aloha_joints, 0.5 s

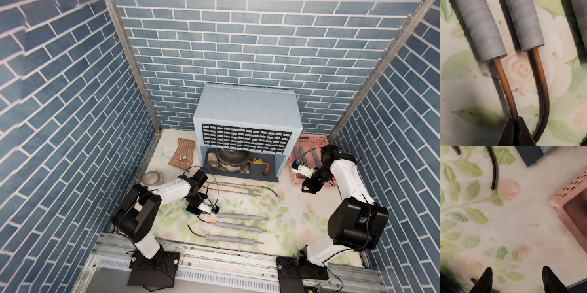R joints -15 96 82 -73 -8 -63, 309 -362 151, 7 13 -99, 75 -66 -3, 51. L joints -29 97 52 -44 20 84, 212 123 32, -15 -30 -94, -92 40 2, 5. Camera -92 29 906, 64 3 -77, 4 -100 0
[-0.510, 1.697, 0.910, -0.759, 0.344, 1.468, 0.06, -0.258, 1.683, 1.436, -1.267, -0.144, -1.108, 0.55]

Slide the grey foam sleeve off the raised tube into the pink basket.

[-0.557, 1.856, 1.246, -0.922, 0.360, 1.425, 0.00, -0.092, 1.558, 1.256, -1.210, -0.182, -1.247, 0.57]
